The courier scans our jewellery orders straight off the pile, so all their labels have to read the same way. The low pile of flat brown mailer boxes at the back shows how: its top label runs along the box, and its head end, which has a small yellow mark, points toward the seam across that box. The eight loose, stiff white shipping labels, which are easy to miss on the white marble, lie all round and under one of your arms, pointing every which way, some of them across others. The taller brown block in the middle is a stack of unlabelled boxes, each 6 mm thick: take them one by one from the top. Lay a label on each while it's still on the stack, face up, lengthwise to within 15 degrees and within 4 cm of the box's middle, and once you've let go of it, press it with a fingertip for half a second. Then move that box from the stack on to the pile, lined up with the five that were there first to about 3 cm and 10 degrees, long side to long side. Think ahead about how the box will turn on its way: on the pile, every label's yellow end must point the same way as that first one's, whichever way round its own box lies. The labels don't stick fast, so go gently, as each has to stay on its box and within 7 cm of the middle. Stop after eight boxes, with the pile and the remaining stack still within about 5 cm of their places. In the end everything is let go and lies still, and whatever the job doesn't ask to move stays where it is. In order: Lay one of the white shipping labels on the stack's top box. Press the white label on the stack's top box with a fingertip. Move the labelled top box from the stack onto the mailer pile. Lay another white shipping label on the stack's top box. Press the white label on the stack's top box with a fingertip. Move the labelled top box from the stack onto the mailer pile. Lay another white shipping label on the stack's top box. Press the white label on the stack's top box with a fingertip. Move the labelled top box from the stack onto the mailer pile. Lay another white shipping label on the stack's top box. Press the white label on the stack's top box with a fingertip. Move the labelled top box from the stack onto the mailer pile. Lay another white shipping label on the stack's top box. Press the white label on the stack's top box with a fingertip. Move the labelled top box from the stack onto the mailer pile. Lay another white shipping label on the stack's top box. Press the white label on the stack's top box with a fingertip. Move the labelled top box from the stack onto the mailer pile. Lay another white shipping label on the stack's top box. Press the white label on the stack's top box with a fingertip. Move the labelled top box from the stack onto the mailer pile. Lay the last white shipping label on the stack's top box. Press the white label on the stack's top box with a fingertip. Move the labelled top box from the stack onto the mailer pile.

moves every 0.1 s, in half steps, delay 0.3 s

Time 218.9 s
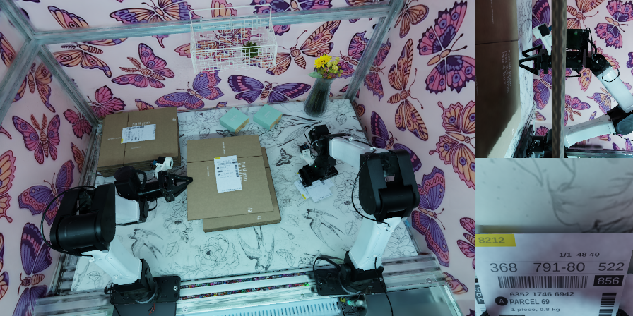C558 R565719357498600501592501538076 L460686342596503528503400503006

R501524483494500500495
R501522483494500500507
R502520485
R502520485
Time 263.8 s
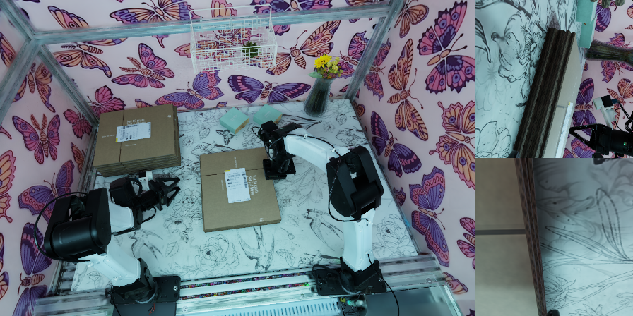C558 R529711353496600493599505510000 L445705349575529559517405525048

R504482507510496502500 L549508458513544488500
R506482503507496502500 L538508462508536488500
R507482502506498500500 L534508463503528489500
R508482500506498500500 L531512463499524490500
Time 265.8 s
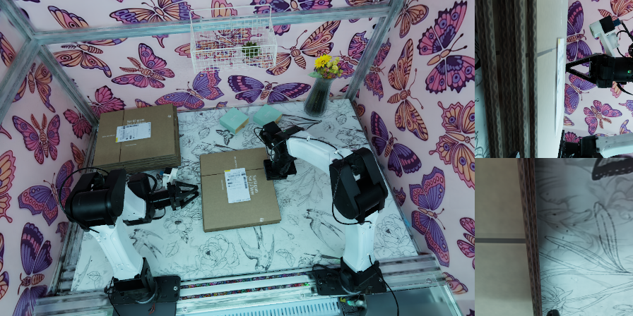C558 R529710355494600499599506513000 L461707343594514530513401504048

hold
hold
hold
R500502500500500500540
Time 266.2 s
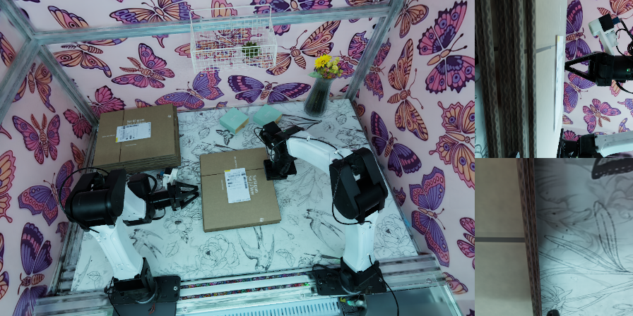C558 R529710355494600499599506513000 L461707342595514529513401505048

R500502500500500500540
R500502500500500500540
R497502500499500501540
R497502500500500503540
R497502500500500503522
R497502500500500503507
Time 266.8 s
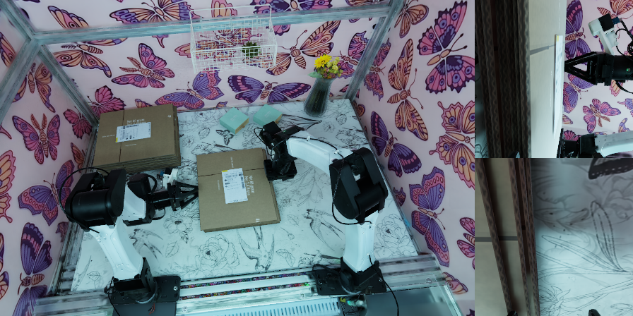C558 R530710355495600499599505513074 L461707342595514529513401505048

R496500498
R496500498
hold
hold
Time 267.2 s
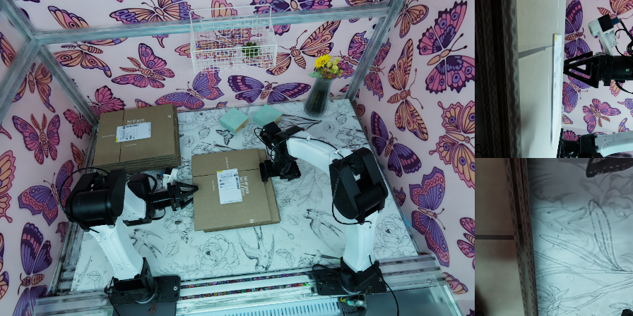C558 R530710355496600499599505513088 L461707342595514529513401505048

hold
hold
hold
hold
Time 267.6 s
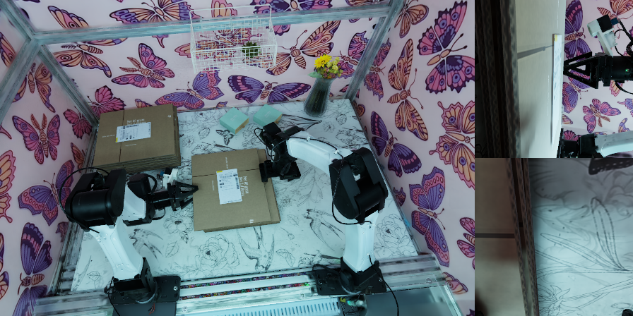C558 R530711354495600498599505513088 L461707342595514529513401505048

hold
R504484502 L497498500500500497500
R508470500 L494496500500500494500
R524444497504502499500 L492494500502500493460
R538420497507502499500 L490492498503500492460
R541420498507502499500 L492488500506502492472
R556428492510502496500 L490490501506500495493
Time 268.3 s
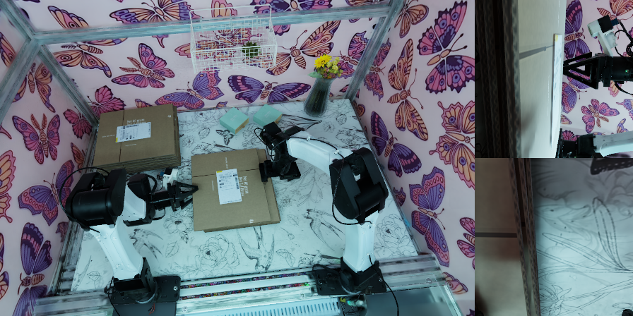C558 R530709354494600498599506513088 L462707342595513529512401507028

R566440489510502496500 L490496501499498496494
R569450486510502493500 L490500501497498497495
R579454482510502493506 L491500502499498499495
R580456484510502491506 L491502502
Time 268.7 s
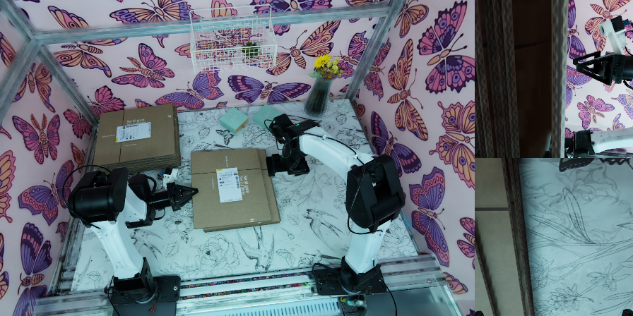C558 R536698354491600505599508511088 L462706342596510528509400504006

R577462483510502491500 L491502502
R580460486510502491500 L494502503
R583462484512500489500 L497502503
R578466485510500491500
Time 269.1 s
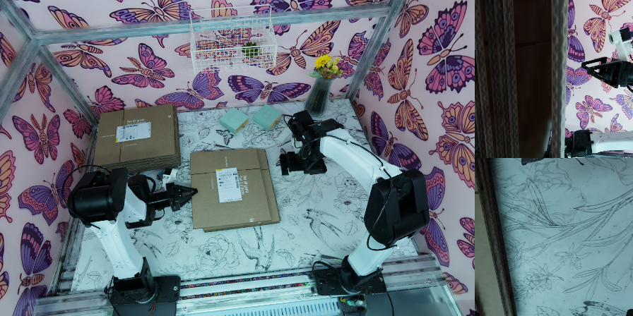C558 R549689352492599512599508507094 L461705342596509528508400504006

R583476484510500491500 L500494503
R587488482510500491500 L500488503
R583496484510500491500 L500484503
R574504489512500492500 L500468503501498499495
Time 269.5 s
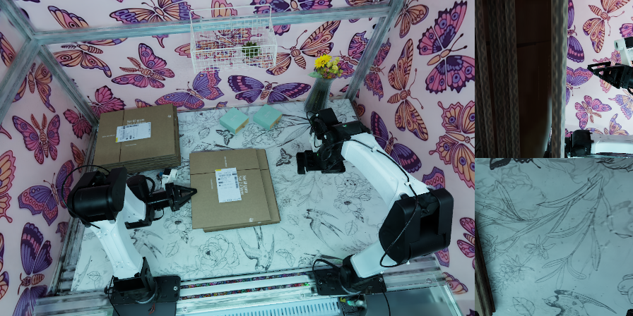C558 R559684350493598518600506506094 L461705342596509528508400504006

R565510497514498492500 L500452503
R544510503510496493500 L500440503503500497495
R524504508509496495500 L498432504506500497495
R508496514507496496500 L500436503
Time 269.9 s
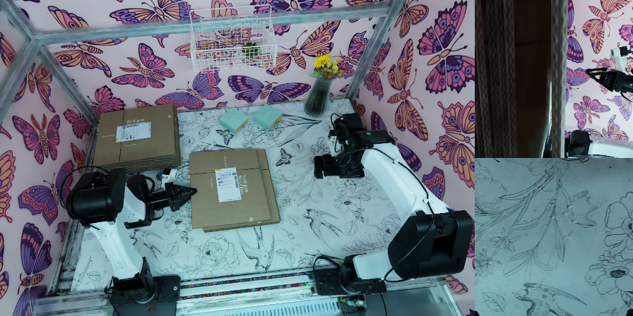C558 R573685345496597522600504502094 L461703341595508529507400507006

R504496510504498496500 L500440500502500496495
R504498507 L501440499
R505498506 L502442496502502496495
R503498506 L502452496
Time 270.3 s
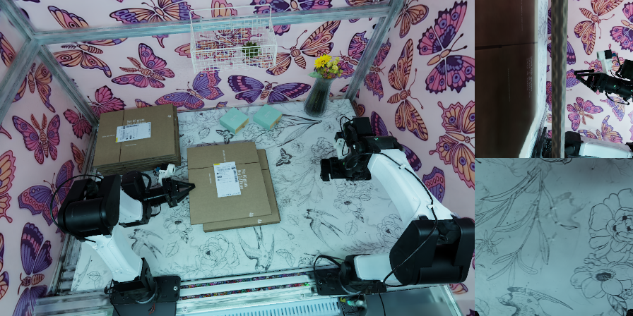C558 R575685346496597524600503503094 L460695343595507530506400505006

R504498504 L502456496
R503498503 L503462494
L502460496504504496495
L503460497506504497495
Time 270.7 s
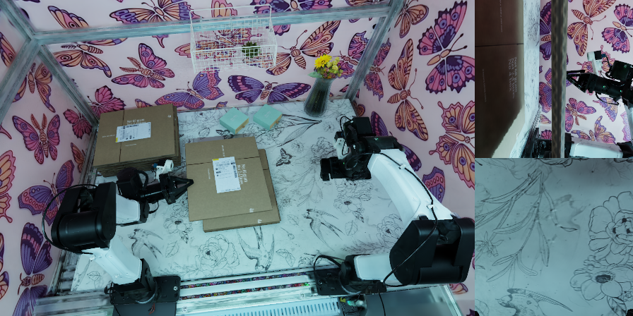C558 R575685346496597525600503504094 L460689343595506530505400506006

L501464499507504499495
L503462497510502499495
L501460499510502499495
L501460499510502499495
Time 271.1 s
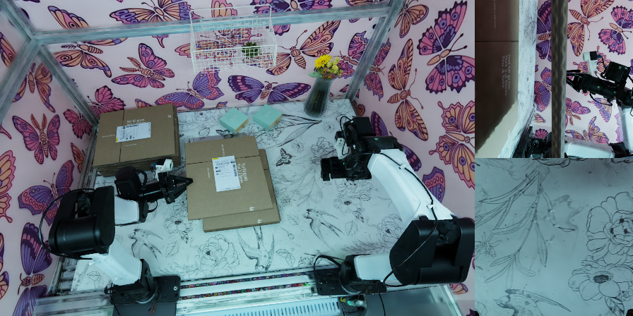C558 R575685347497597525600502504094 L460687342595505530503400508006

L503464497511504500495
L501468499514504501495
L501472499511504500495
L503476500511502500495
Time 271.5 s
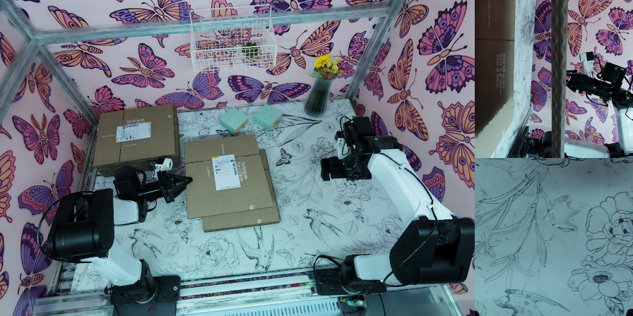C558 R575685347497597525600502504094 L460684342595505530502400509006

L503476500513502502495
L503476500513502502495
L503478500513502502495
L503484500510502502495
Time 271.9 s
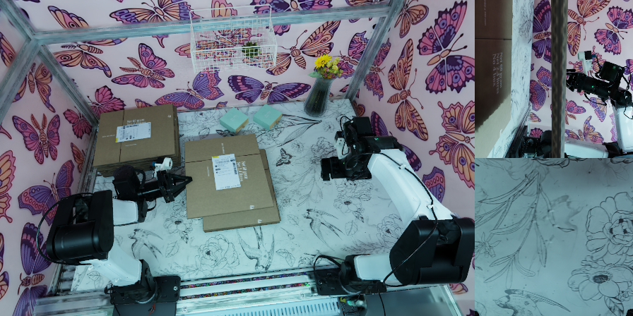C558 R575685347497597525600502504094 L460683342595504530502400508006

L501490501507502502495
L501494501
hold
hold
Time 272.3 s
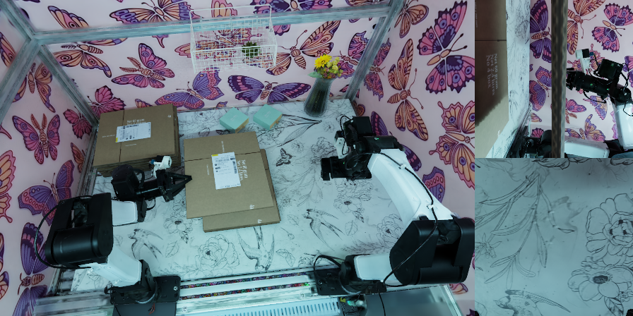C558 R575685347497597525600502504094 L460681342595504529502400505006

L501504499
hold
hold
hold
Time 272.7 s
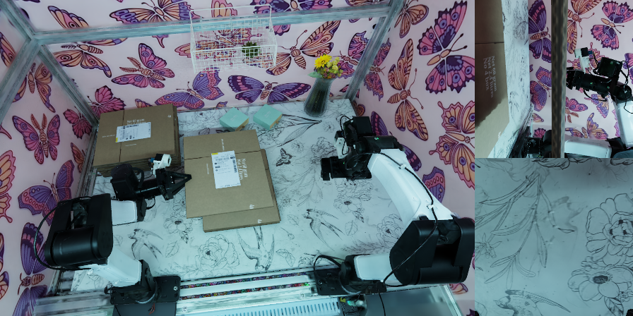C558 R575685347497597525600502504094 L460681342596504529503400503006

hold
hold
hold
L490500507500490500495
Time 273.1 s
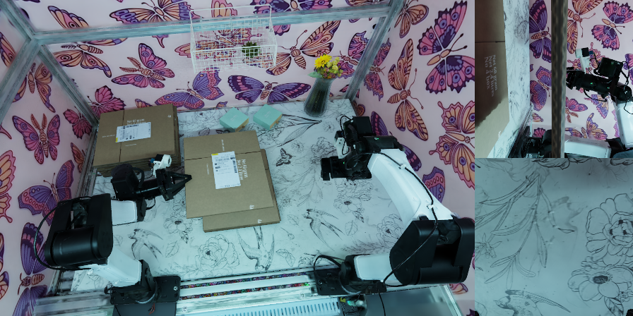C558 R575685347497597525600502504094 L460681342596504529503400504006

L478500515500482500495
L462500524500466500495
L445502532497452500495
L435502538499444499495
L432496544500440500495
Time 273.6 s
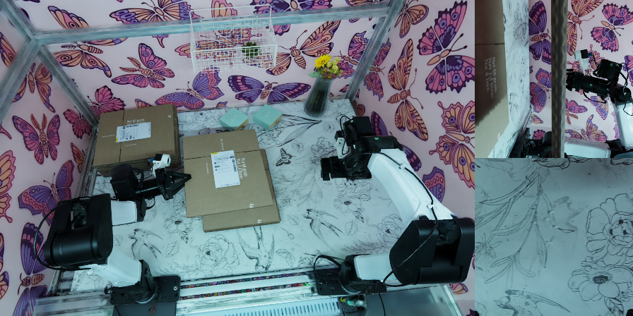C558 R575685347497597525600502504094 L459681343594504533503400503006

L430494545503438500495
L430494545503438500495
L426494546503436500495
L423494546501434499495
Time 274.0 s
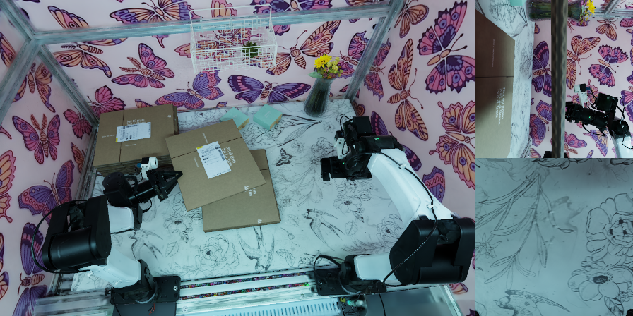C558 R575685347497597525600502504094 L449682349581505559502400506006

L419494545501434499495
L417492543503434500495
L415492540503432500495
L413492539503432500495
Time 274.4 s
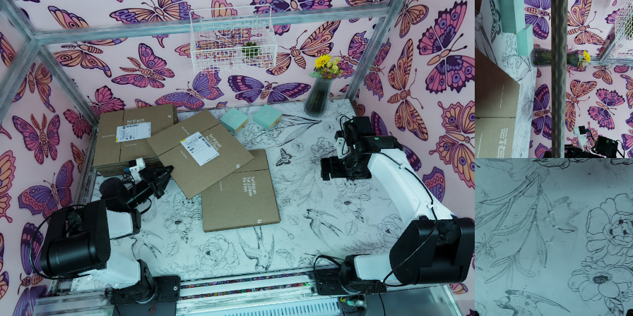C558 R575685347497597525600502504094 L440682356562507578501400508006

L415492537504432499495
L415492537504432499495
L418492535504434499495
L416490536506434500495
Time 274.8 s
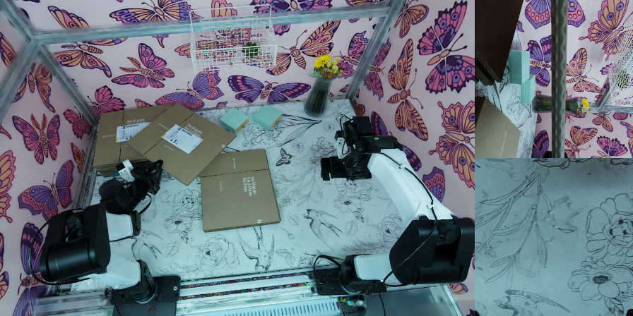C558 R575685347497597525600502504094 L430682361540508591501400509006

L412488537506432500495
L411488539507432499495
L411488536507430499495
L408490533506430497495
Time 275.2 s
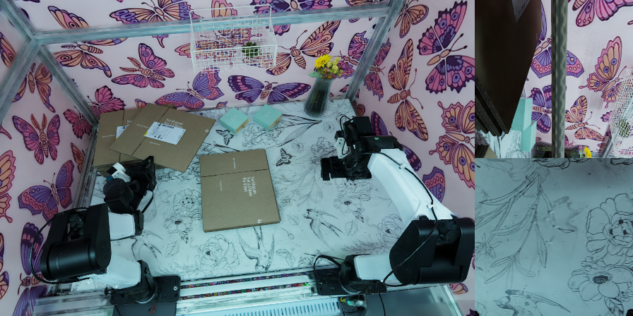C558 R575685347497597525600502504094 L421683366513510599500400510006

L418494526507438499495
L427502518504446499495
L446522506501460499495
L465528500503474497495
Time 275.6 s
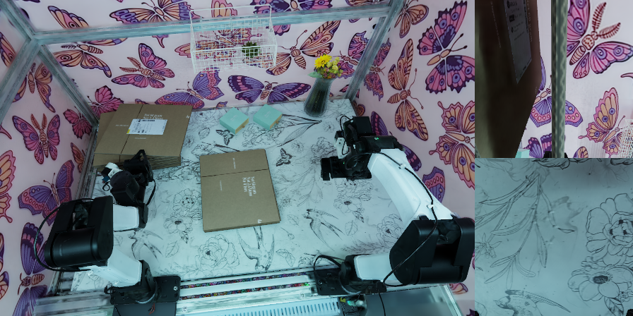C558 R575685347497597525600502504094 L409682373482509598499400509006

L479532498504484496495
L486528497506488497495
L489516497509490498495
L490514495507492499495
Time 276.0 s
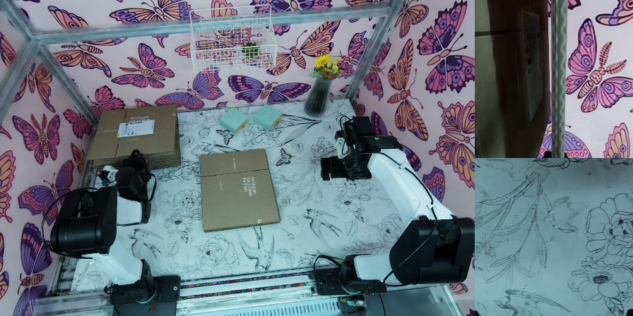C558 R575685347497597525600502504094 L405688374472514595498401514006

L490510495506492497514
L492506494504492499514
L490504493503492497511
L492506494503492497500
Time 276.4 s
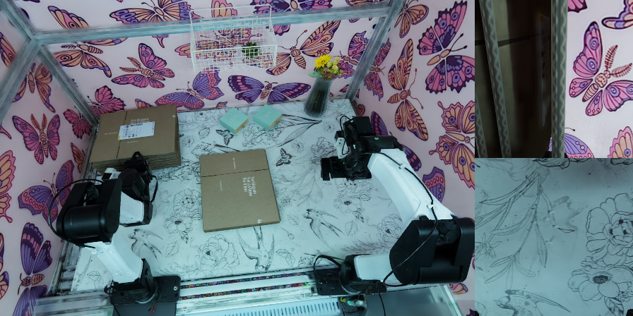C558 R575685347497597525600502504094 L405690374472512595498401512008

L492506494503492497500
L492504494503492497500
L493506495485494495500
L494506500469496493500
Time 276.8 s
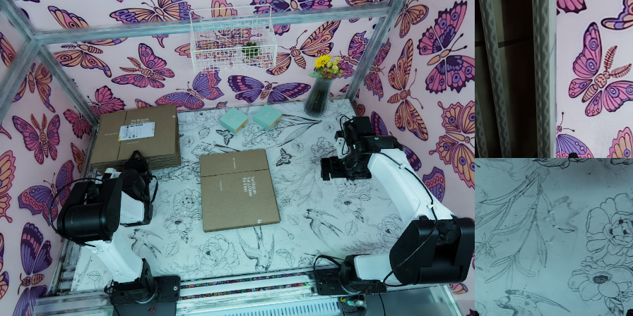C558 R575685347497597525600502504094 L405690374471511595498401511019

L497502503454498491507
L497502506447500489507
L499528499435500489509
L499556487424500488505
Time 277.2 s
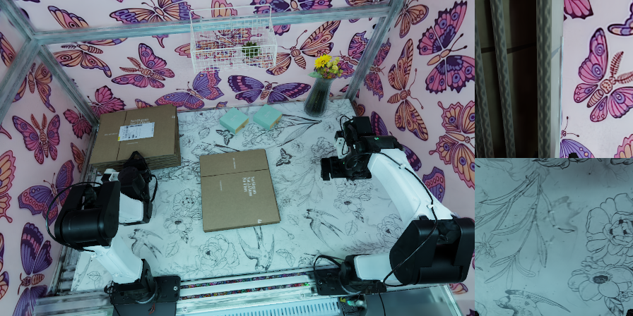C558 R575685347497597525600502504094 L404686376469519593495402518023

L503568473420500487500
L503562462421500485500
L508550441441500489500
L513540426459500491500
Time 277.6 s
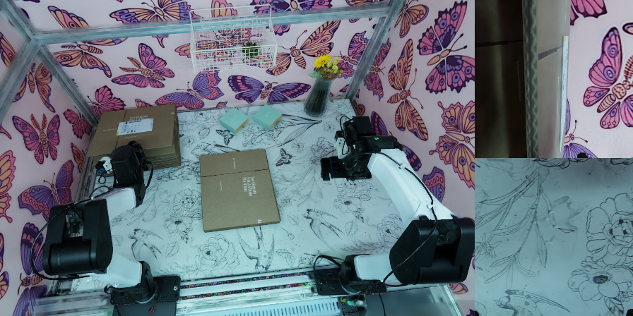C558 R575685347497597525600502504094 L404686378470541586492409540030

L515534416473500495500
L512526418483500496500
L510502431486500497500
L510480442489500497500
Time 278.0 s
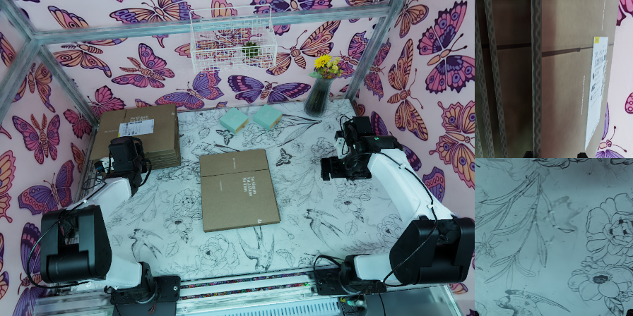C558 R575685347497597525600502504094 L405689370472558576488419557030

L509446445490500498540
L511424438490500498540
L511424444490500498540
L508436447487500498527
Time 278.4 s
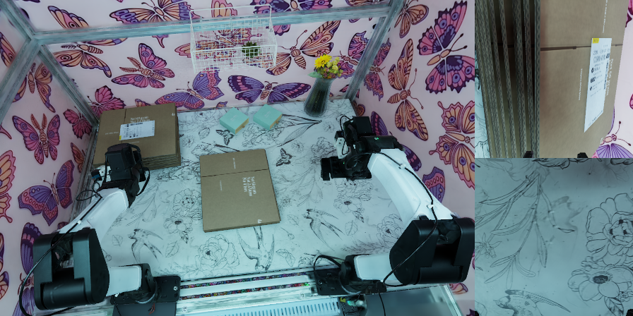C558 R575685347497597525600502504094 L406685364472559576488419558049

L506480456482500498517
L503512465480498499500
L503522473483498499500
L501516477487498498500
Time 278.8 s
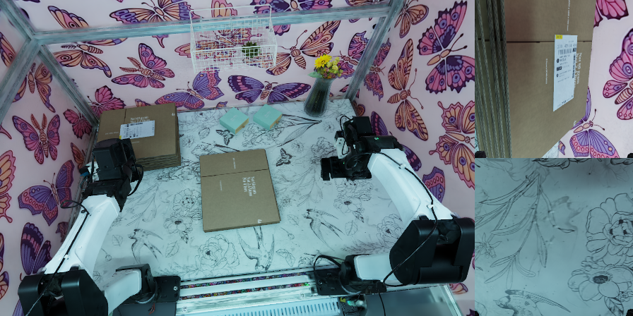C558 R575685347497597525600502504094 L407670359473557577488418556094

L499512482490498498500
L499510484492498500500
L499504487494500500500
L499500490
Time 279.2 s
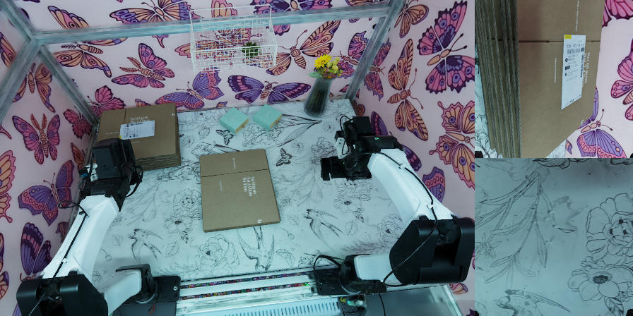C558 R575685347497597525600502504094 L407673357473561575488421560094

L499496496
L499496499
hold
hold
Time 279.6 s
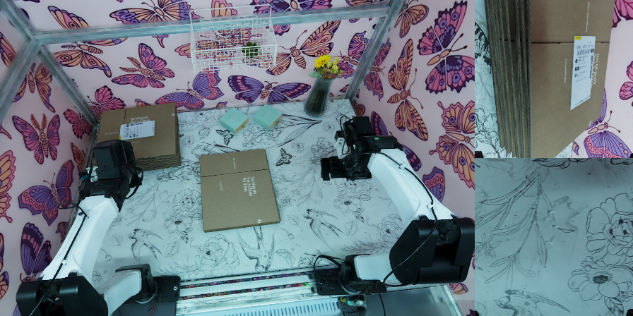C558 R575685347497597525600502504094 L407673356473562573487422562094

L500498503
hold
L503498503
L503498503
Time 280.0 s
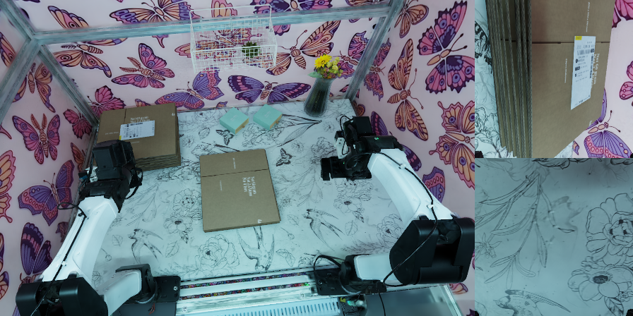C558 R575685347497597525600502504094 L407673355473563573487422562094

L501498501
hold
hold
hold
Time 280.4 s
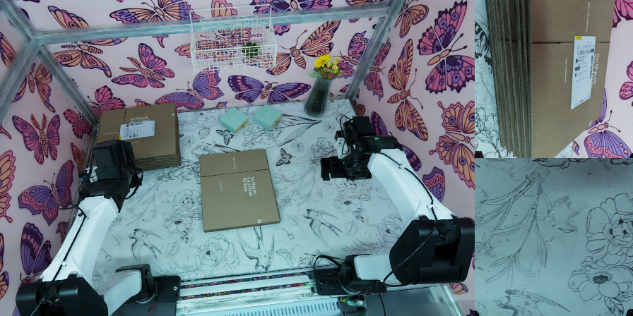C558 R575685347497597525600502504094 L407673355473563573487422562094

hold
hold
hold
hold
